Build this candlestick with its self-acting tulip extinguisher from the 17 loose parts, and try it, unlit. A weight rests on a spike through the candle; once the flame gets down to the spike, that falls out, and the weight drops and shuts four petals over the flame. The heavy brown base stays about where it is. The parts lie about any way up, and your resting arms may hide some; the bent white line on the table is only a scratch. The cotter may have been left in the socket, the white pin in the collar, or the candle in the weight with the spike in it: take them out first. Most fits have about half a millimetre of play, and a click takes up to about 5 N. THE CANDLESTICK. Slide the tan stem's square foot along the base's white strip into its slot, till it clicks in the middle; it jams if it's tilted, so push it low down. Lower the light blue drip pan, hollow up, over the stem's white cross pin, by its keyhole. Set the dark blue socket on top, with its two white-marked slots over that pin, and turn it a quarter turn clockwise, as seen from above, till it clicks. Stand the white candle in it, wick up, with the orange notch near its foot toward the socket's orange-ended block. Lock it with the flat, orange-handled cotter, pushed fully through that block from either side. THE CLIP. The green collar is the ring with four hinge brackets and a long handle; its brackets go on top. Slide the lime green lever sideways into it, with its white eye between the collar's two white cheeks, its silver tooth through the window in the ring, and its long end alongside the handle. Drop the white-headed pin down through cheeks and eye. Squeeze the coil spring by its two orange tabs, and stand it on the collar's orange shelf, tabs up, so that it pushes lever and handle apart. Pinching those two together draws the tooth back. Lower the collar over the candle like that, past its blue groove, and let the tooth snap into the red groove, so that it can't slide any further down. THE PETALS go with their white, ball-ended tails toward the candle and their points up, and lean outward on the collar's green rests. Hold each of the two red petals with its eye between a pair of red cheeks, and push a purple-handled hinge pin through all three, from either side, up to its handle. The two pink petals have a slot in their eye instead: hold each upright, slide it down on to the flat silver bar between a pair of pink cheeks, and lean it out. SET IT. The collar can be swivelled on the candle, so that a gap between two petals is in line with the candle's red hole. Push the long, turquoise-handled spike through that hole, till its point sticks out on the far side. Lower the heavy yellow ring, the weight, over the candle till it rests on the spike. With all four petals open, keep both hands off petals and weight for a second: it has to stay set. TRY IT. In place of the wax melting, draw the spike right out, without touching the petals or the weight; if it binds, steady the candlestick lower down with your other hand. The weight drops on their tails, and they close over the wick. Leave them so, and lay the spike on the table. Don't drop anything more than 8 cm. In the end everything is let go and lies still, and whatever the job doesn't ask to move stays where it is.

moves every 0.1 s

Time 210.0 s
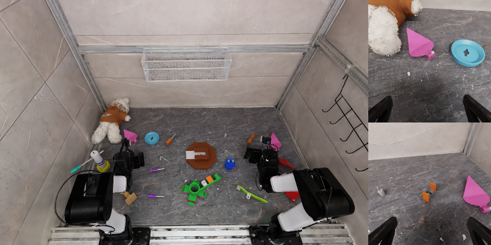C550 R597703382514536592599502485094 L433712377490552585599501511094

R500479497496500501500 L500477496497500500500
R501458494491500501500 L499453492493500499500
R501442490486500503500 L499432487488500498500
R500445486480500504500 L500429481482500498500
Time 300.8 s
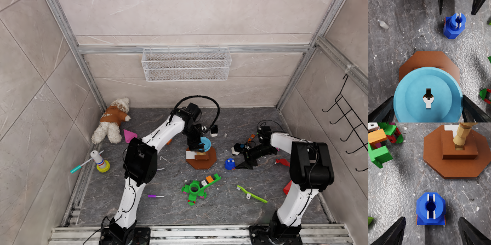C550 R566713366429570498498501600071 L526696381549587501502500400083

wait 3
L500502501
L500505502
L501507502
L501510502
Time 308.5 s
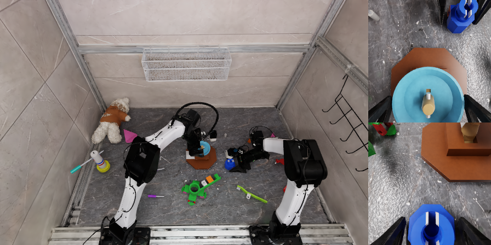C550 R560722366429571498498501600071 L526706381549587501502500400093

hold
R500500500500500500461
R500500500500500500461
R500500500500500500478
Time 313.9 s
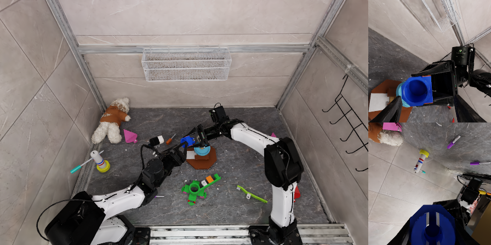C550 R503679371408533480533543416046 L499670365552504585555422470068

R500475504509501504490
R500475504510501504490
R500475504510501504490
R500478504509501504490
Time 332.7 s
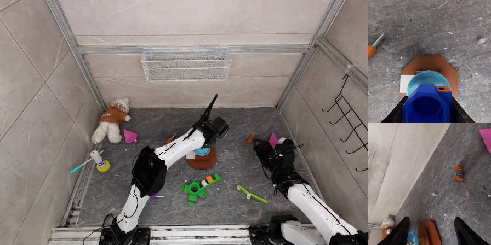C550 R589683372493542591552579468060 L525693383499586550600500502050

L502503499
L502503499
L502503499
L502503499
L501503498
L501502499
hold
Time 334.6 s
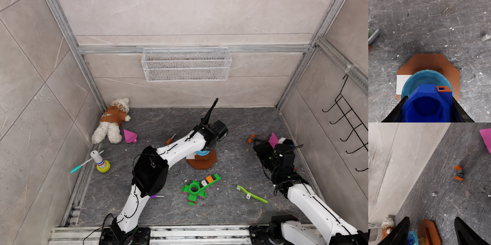C550 R589683372493542591552579468060 L525698383499587550600500502050

L500503501
L499503501
L499503501
L499503500
L499503501
L499503500
L499503500
L499502501500506500490
L499501501500512500490
L500501501500519501490
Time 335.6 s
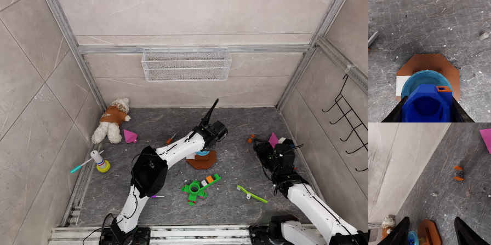C550 R589683372493542591552579468060 L525698383501586551600500497050

L502500499499525501490
L502500499499529501490
L502501499499531500490
L503501498499532501490
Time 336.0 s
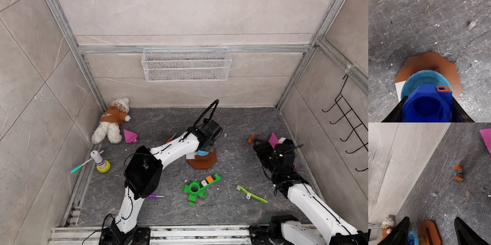C550 R589683372493542591552579468060 L526698383512586549597500477050

L503500498500532501490
L503501498500532501490
L502501497500533501490
L502501497500533501490
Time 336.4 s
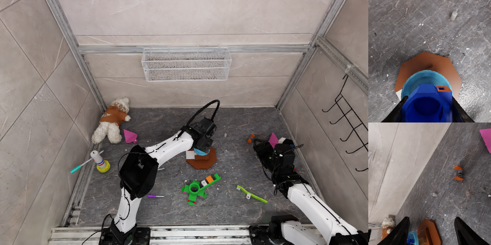C550 R589683372493542591552579468060 L526698383526587542585500448050

L502501497500533500490
L502501496501533500490
L502501496501533500490
L502501496501533500490
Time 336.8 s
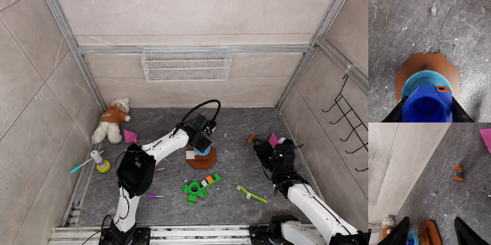C550 R589683372493542591552579468060 L527698382537587533567499426050

L501501496501533501490
L501501496501533501490
L501501496501533501490
L501501496501533501490
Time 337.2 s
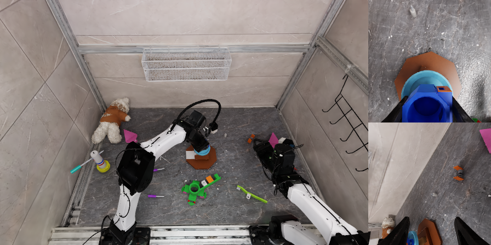C550 R589683372493542591552579468060 L527698382545587521544499410050

L501501496501533501490
L501501496501533501490
L500501496502533500490
L500501496502533500490
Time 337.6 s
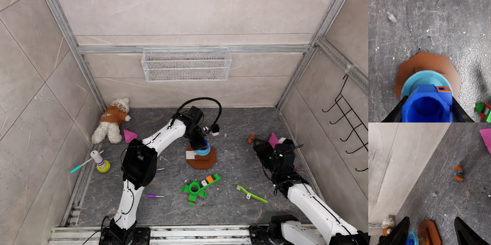C550 R589683372493542591552579468060 L528698381548587507517498401050

L500501496502533499490
L500501497501525499490
L500501497501517499490
L500501498501510498490
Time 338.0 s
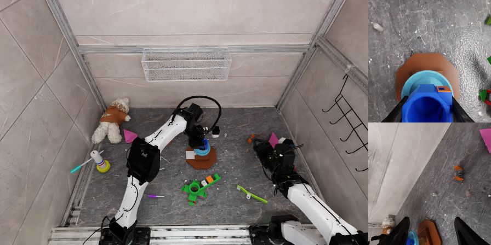C550 R589683372493542591552579468060 L528698381548587498498498400050

L500501498501507498490
L500501498501507499490
L500501498501507499490
L500501498501507499490
L500501498502507499490
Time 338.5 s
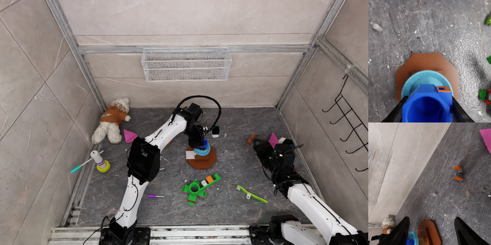C550 R589683372493542591552579468060 L528698381549587497497498400050

L500501498502506499490
L501501498502506499490
L501501499502505500490
L500501500502503500490
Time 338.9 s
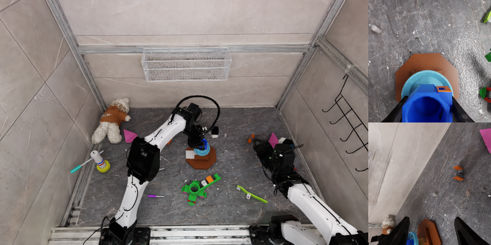C550 R589683372493542591552579468060 L527698381550587495494498400050

L500501501
hold
hold
L500501501501501500514
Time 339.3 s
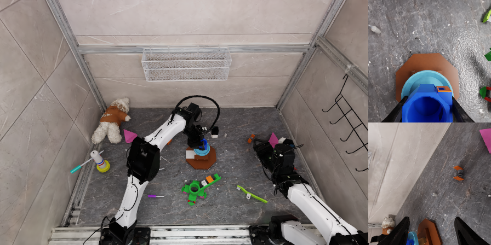C550 R589683372493542591552579468060 L527698381550587495494498400050

L500501501501501500514
L500501501500499501511
L499498500497493501500
L499495500496491500500
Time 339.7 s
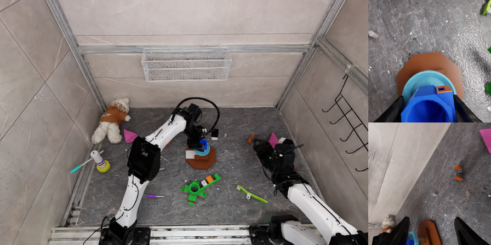C550 R589683372493542591552579468060 L527699381549587495485503401062

L499495500496491500500
L499495500496492500500
L500494500497493500500
L500494500498494500500
